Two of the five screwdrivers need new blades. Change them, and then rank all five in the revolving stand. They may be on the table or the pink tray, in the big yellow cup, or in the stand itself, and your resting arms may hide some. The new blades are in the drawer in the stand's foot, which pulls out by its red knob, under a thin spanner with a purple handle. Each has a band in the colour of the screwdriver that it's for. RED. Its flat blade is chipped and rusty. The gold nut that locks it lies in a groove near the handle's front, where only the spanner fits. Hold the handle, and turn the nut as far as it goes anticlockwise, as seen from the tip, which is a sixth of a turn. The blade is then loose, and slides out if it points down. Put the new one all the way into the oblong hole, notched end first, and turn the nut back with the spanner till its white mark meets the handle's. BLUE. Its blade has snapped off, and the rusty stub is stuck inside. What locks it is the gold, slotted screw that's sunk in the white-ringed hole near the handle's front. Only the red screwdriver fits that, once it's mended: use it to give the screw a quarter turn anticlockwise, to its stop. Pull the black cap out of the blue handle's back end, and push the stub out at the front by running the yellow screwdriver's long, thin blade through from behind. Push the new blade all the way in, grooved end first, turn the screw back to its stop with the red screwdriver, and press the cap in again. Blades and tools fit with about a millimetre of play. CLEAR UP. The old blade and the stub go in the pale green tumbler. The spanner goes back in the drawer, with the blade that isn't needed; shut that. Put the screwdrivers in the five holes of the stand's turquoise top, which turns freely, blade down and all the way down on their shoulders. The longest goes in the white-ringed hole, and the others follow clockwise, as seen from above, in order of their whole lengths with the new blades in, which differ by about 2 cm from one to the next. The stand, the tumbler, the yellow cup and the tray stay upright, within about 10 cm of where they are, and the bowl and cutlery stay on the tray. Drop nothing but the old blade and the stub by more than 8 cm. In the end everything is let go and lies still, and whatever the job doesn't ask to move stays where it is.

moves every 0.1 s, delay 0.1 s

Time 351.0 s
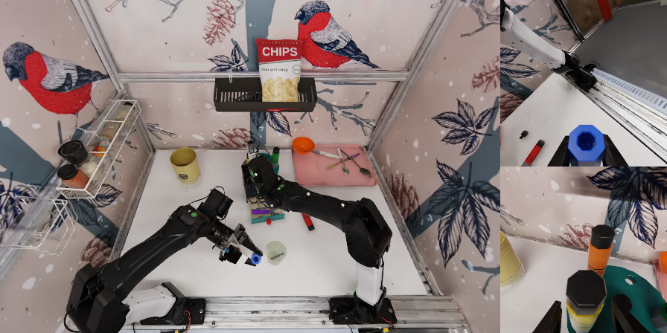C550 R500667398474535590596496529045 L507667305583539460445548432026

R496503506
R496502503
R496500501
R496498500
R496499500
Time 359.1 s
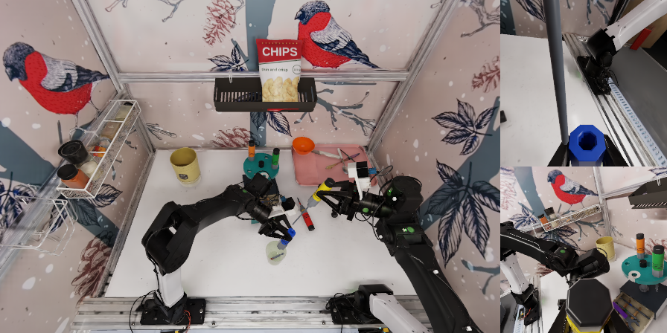C550 R548634342407504536536527589026 L534681329579540454465469412026

R499502499
R500502500
R500502501
R500501502
R500501502
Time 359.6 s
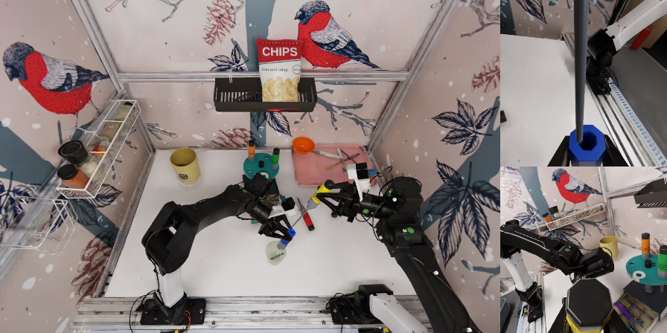C550 R547634341406504534534527590026 L534681329579540454465469412026

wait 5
R501501499498500499490
R501503497497499498490
R499505496497498498490
R498504496
R498499496
R499497497
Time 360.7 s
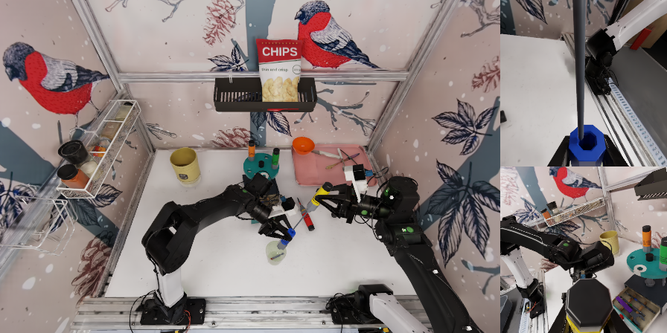C550 R547637340406507533533530589026 L534681329579540454465469412026

R500497497
R500497498
R500497498
R500496498
R500496498
R500496498
R500496498
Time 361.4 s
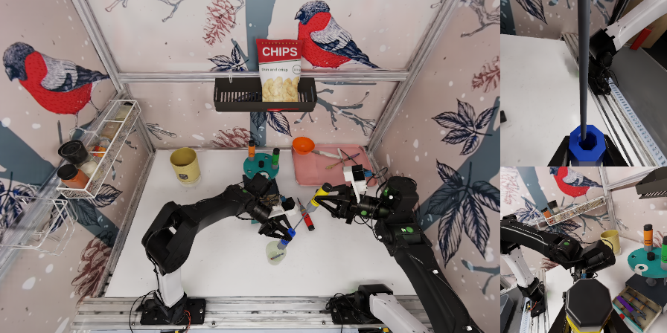C550 R547638340406508533533530589026 L534681329579540454465469412026

R500496498
R500496498
R500496499
R500498499
hold
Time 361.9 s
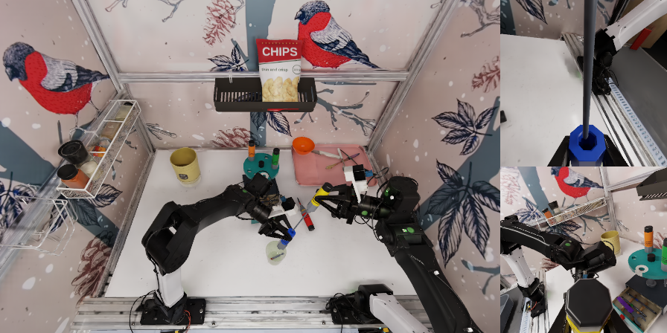C550 R547636340406507532533529590026 L534681329579540454465469412026

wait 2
R499503499
R499506499
R498509498
R497512499
R495518500
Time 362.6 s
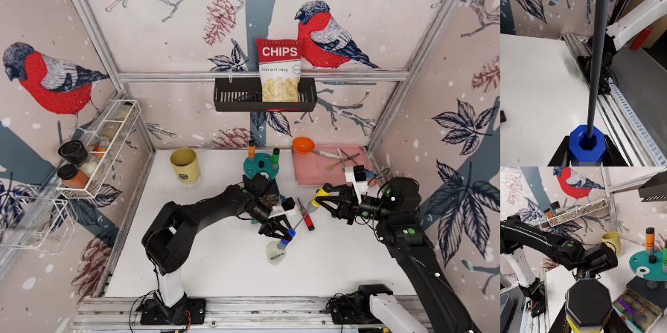C550 R546637338405507531532528590026 L534681329579540454465469412026

R495521501
R494522501
R495520501
R496517502
R498512503
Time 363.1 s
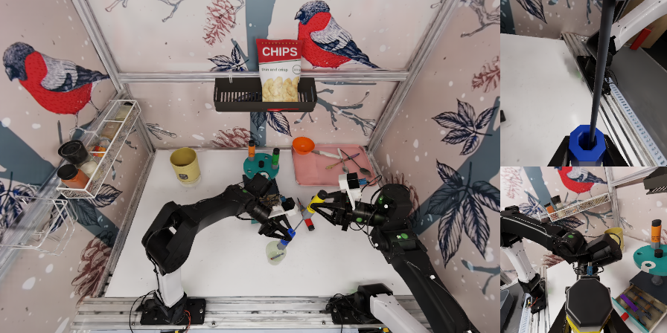C550 R544643337405507531531528591026 L534682329579540454465468412026

R498512503
R497513502
R497515502
R497515502498502500490
R498514502498502500490
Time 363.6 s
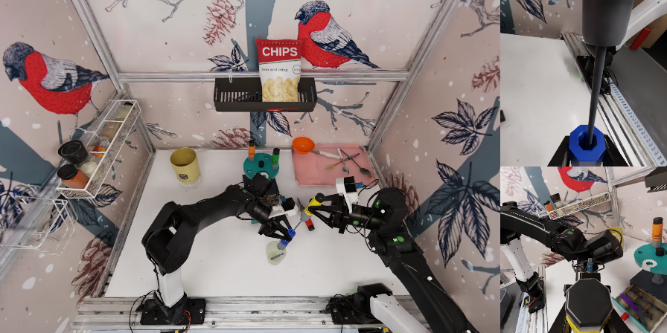C550 R543645337405507531532527591026 L534682329579540454465468412026

R498511502498502500490
R499509503498502501490
R500508503498502501490
R500508503498502501490
R500507503
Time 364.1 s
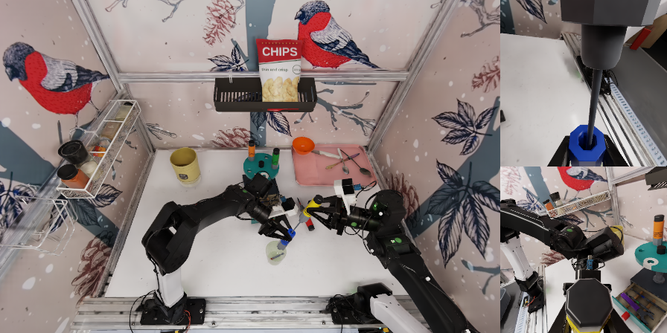C550 R542647336405507531532528591026 L534682329579540454465468412026

R500506503
R500505502
R500503502
hold
hold
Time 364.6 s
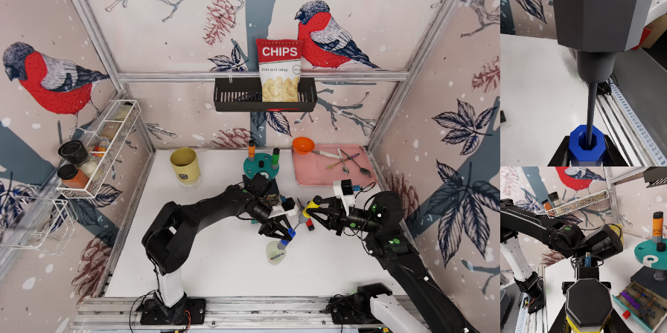C550 R542648337405507532532529590026 L534681329579540454464469412026

hold
hold
R499504499
R498508499
R497513498
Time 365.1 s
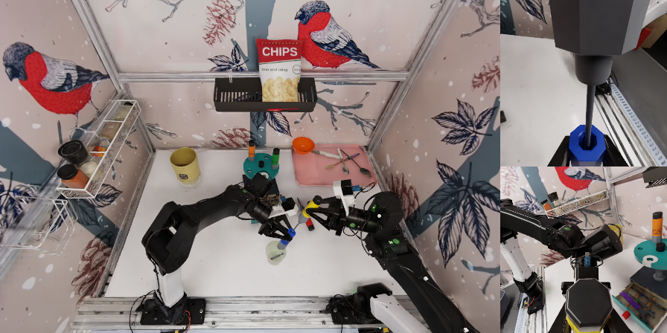C550 R542649337405507532532530590026 L534681329579540454464469412026

R496513498
R495514497
R494514497
R494515497
R495514498
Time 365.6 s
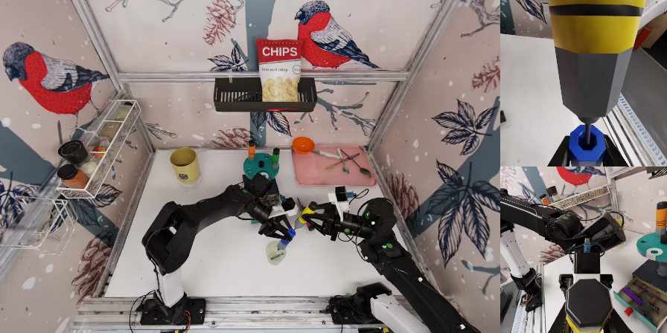C550 R539656335405507532532530590026 L534682329579540454464469412026

R497509499
R499503500
hold
hold
R502495501
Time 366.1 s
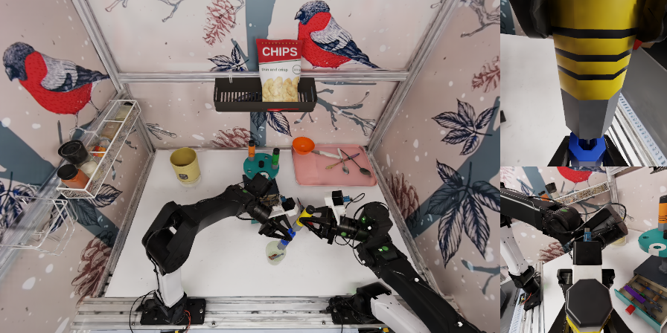C550 R539658335405507532533530590026 L534682329579540454464469412026

R504492502
R505488503
R506485503
R508479504
R508476504
R508475504
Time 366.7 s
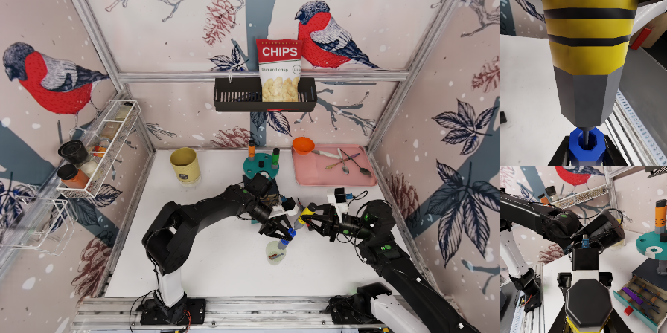C550 R540654336406507533533530590026 L535681329579540454464469412026

R508475504
R509476504
R509475503
R509475503
R509475503
